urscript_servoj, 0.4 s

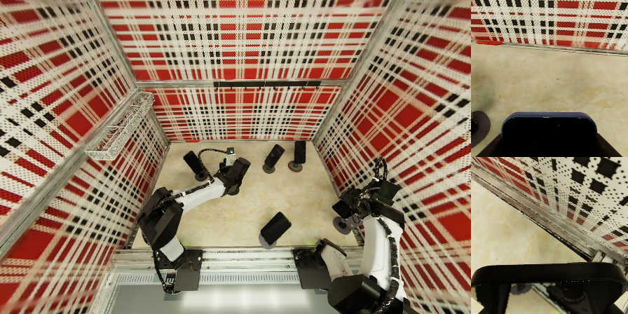R joints -38 51 46 -47 5 16, 192 -474 183, 43 -45 -78, -80 -59 -11, 71. L joints -44 98 66 -7 -46 -29, 408 82 187, 88 14 -45, 14 -99 -3, 71. Camera -53 54 799, 63 0 -77, 0 -100 0
servoj([-0.6710, 0.8931, 0.8066, -0.8184, 0.0873, 0.2754]) # right
rq_move(62) # right
servoj([-0.7664, 1.7147, 1.1578, -0.1261, -0.8000, -0.5018]) # left
rq_move(61) # left

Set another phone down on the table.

servoj([-0.2677, 1.2485, 1.1076, -1.0679, -0.0576, 0.6570]) # right
rq_move(172) # right
servoj([-0.7675, 1.7780, 1.0687, 0.0803, -0.8321, -0.4931]) # left
rq_move(171) # left
